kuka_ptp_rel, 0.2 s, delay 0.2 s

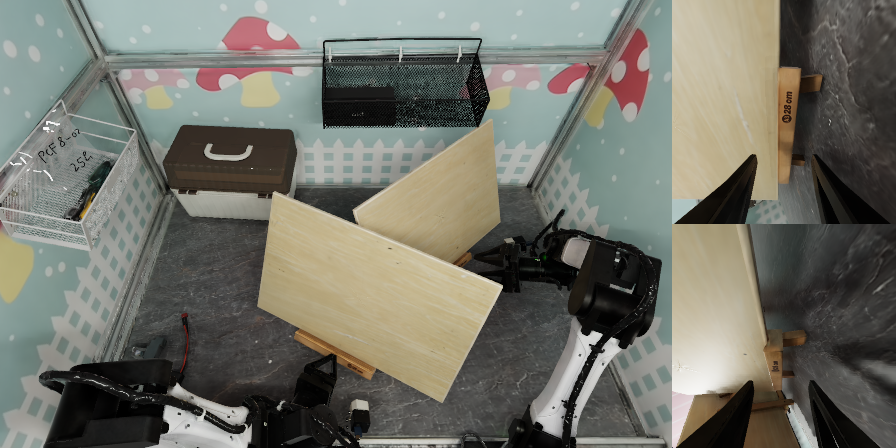R joints -24 126 81 -46 -65 9, 415 -322 63, 35 83 -43, -33 -32 -89, 57. L joints -86 79 14 26 -52 57, 156 56 71, 83 -39 -41, -37 18 -91, 57. Camera -122 44 880, 64 0 -77, 0 -100 0

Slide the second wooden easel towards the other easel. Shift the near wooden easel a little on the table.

R: PTP_REL {A1 -0.04, A2 0.06, A3 0.03, A4 0.06, A5 -0.15, A6 -0.35}
R: GRIP(55.9)
L: PTP_REL {A1 -0.30, A2 1.13, A3 0.51, A4 -0.05, A5 0.38, A6 0.60}
L: GRIP(56.2)
